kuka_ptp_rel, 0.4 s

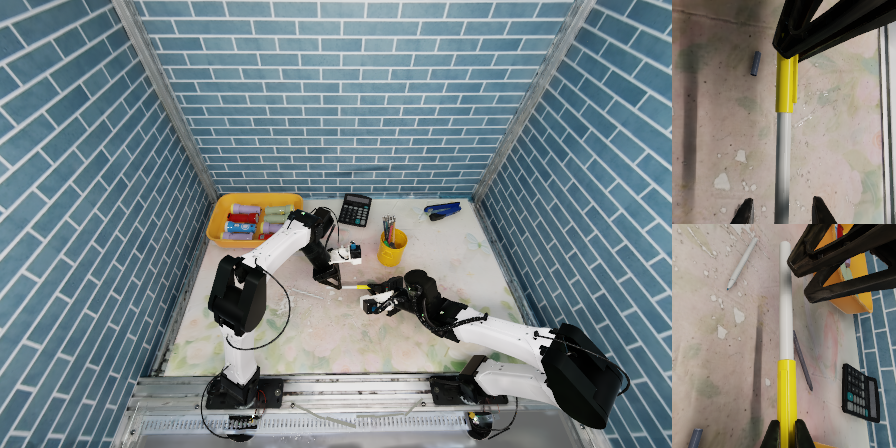R joints 41 70 26 14 -9 -65, 253 -53 120, 55 68 -49, 66 1 76, 9. L joints -28 110 93 -73 35 56, 267 49 134, -29 -49 -82, -94 0 33, 33. Camera -126 64 883, 64 -1 -77, -2 -100 0

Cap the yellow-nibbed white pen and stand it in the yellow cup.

R: PTP_REL {A1 0.03, A2 0.17, A3 -0.16, A4 0.43, A5 0.02, A6 0.02}
R: GRIP(0.0)
L: PTP_REL {A1 2.09, A2 -0.56, A3 2.18, A4 -6.94, A5 -0.02, A6 6.99}
L: GRIP(32.9)
